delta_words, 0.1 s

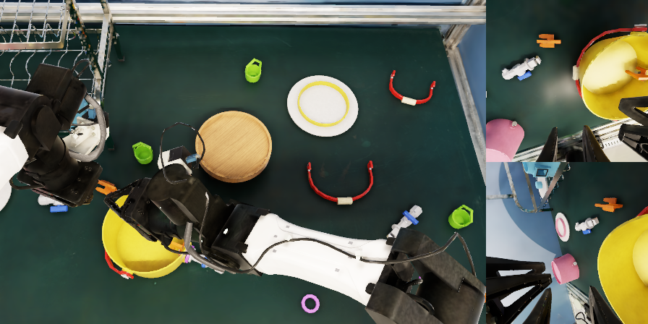R -164 708 256, -81 49 31, 45 87 -20, 38. L -228 695 269, 6 100 -1, 93 -5 -37, 25. Camera 866, 4 90 43, 100 -5 0

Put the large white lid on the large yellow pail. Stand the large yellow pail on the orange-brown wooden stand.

R left 1 away 2 tipaway 1 tipright 1 open 2 L right 0 tipaway 0 open 1
